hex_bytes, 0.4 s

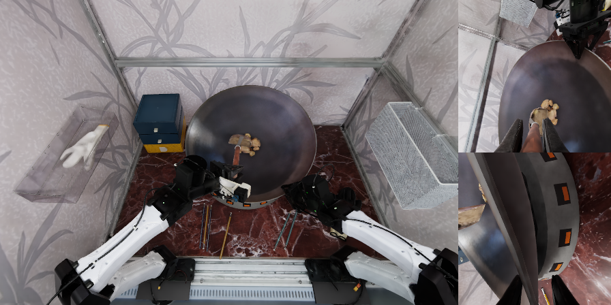R 217 758 379, -39 66 64, 42 75 -51, 29. L 27 572 355, 80 31 52, -3 88 -47, 19. Camera 881, -1 80 60, 100 1 0

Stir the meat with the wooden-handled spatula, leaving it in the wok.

7FD7FF848800800800B7E800800800800800800FFF
